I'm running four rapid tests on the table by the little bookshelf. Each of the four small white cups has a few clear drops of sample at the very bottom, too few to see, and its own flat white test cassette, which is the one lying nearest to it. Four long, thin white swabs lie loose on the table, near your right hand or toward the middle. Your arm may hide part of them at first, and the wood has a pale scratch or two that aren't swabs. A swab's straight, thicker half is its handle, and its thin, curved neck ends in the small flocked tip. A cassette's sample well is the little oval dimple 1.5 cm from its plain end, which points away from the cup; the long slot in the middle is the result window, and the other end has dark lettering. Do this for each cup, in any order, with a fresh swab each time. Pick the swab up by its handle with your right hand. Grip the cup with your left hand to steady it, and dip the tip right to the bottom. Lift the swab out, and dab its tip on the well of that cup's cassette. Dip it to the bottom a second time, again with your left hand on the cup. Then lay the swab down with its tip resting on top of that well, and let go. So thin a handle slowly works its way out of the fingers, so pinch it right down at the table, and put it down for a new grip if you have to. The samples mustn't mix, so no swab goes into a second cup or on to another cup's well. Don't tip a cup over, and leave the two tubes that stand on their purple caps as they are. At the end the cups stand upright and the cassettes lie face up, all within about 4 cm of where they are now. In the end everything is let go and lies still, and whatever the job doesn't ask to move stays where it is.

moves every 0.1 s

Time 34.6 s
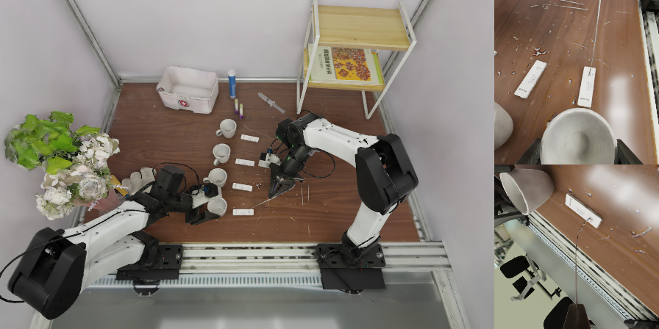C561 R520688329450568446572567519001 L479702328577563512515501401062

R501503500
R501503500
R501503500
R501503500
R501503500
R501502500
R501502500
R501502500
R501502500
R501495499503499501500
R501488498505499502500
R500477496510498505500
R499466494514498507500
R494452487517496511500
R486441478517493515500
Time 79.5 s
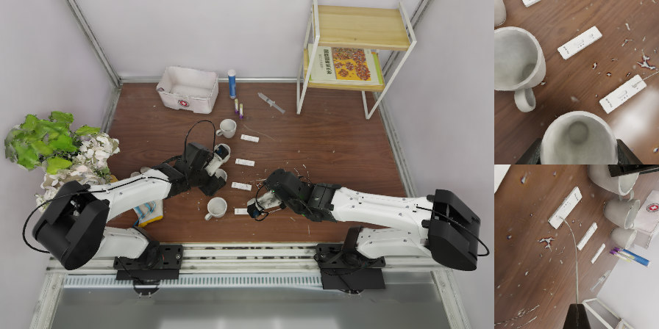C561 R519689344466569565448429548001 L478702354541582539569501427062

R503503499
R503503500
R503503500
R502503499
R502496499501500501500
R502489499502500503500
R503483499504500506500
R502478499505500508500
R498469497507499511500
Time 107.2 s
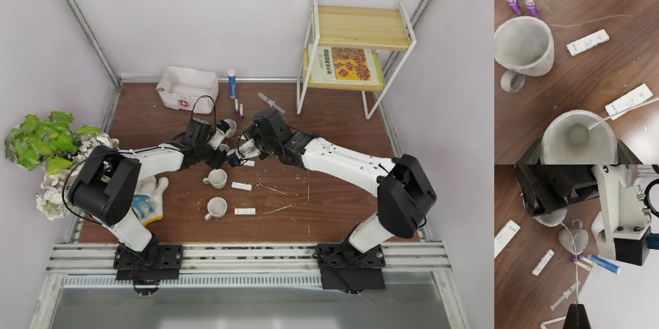C561 R503673376456565562453425546001 L481702380542578547574501433062

R487500496499495502500
R487500496499495502500
R487500496499495502500
R488500496499495502500
R489501496499495502500
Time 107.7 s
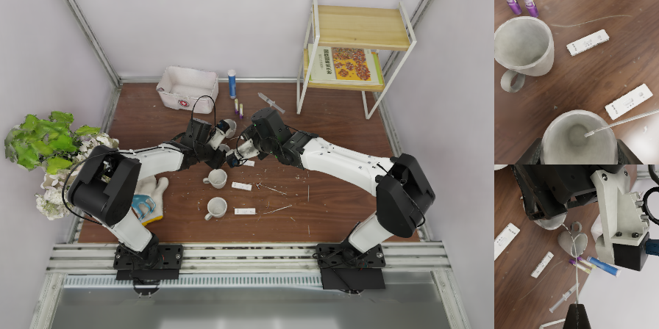C561 R502673375455566561452425546001 L481702380542578547574501433062

R492500497499496502500
R494498499500497502500
R496497500
R498497501
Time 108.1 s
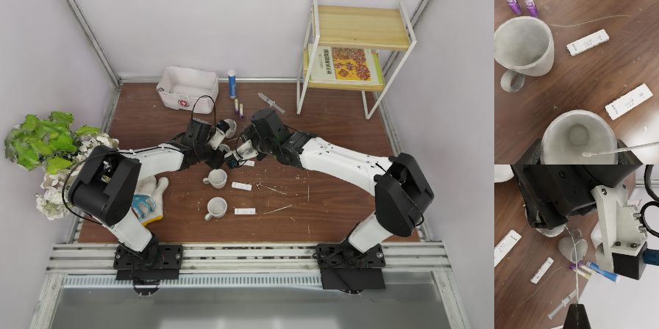C561 R500673375453566559452425545001 L481702380542578547574501433062

R499498501
hold
hold
hold
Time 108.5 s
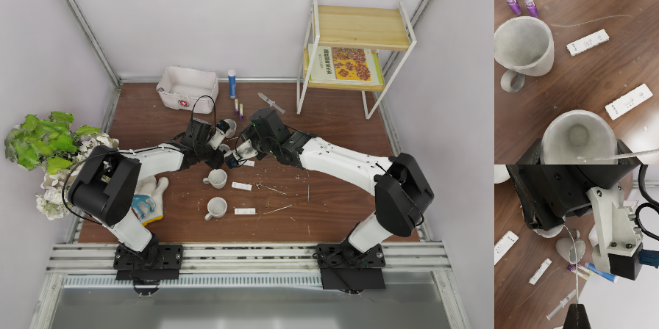C561 R500673375452565559452424544001 L481702380542578547574501433062

hold
R501506501499500498500
R500512502499500496500
R497521503499498493500
R495526504499496490500
R493525505500495489500
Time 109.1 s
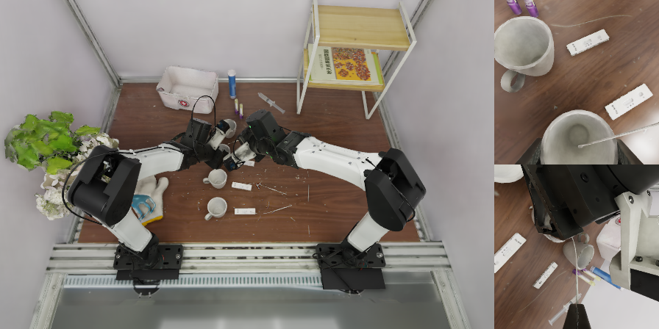C561 R498679376454569556446428544001 L481702380542578547574501433062

R493521504501494489500
R495515503501495490500
R498514502501496491500
R499513501501497492500
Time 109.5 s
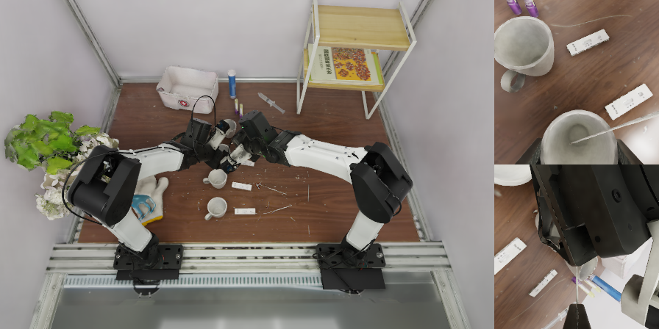C561 R495683377455571554439431540001 L481702380542578547574501433062

R501514500500498492500
R501513500500498493500
R501512500500499494500
R501513500500499494500
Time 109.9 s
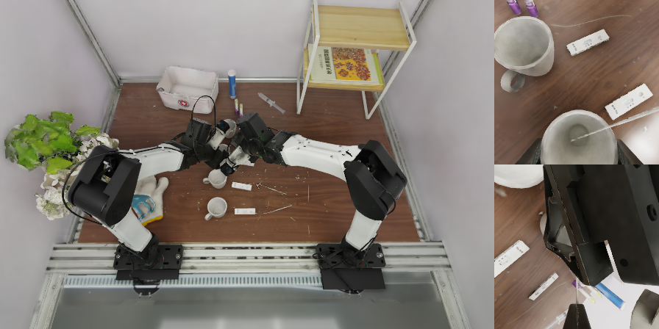C561 R494686377457573553435434538001 L481702380542578547574501433062

R501513500500499494500
R502509501500499495500
R503506501500500496500
R504504501500501497500
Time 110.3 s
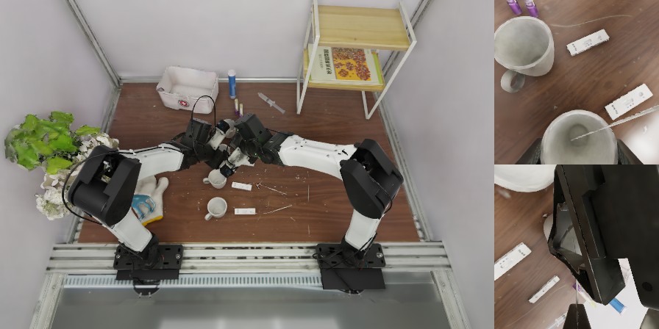C561 R493688377457574553433435536001 L481702380542578547574501433062

R504504500499501497500
R504505500499501497500
R504505500499501497500
R505506499499501497500
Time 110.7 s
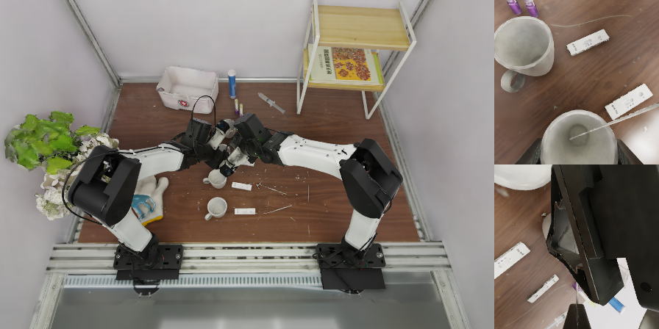C561 R493688378458574553433435536001 L481702380542578547574501433062

R504505499499501497500
R504504499
R503504499
R503504498
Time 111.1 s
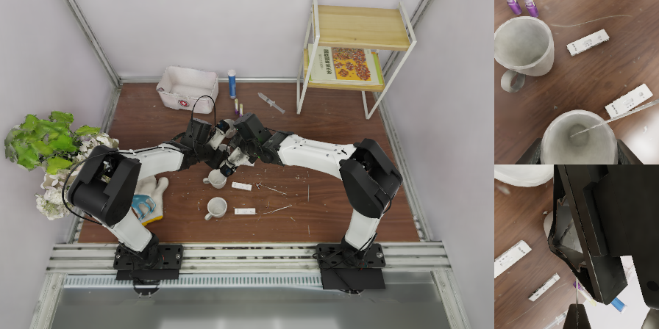C561 R494688378459574553432436537001 L481702380542578547574501433062

R502504498
R502504498
R502504498
R502504498
R502504498
R502503498
R502504498
R502504498
R502503498
R502503498
R501503499
R501502499
R501502499
R501502499
R501502499
hold
R501502499
R501502499
hold
R500502499
R500502499
hold
R503494498499502502500
R506487497499503505500
R511474495499507511500
R516461493499510516500
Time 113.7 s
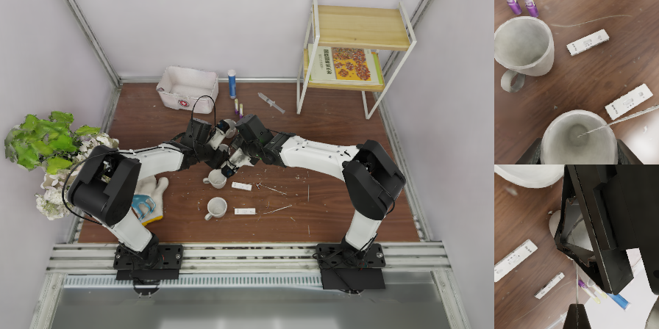C561 R496688376460575553434436540001 L481702379542578547574501433062

R519445495501512520500
R518432497504512523500
R523433501507511521500
R526438502509509518500
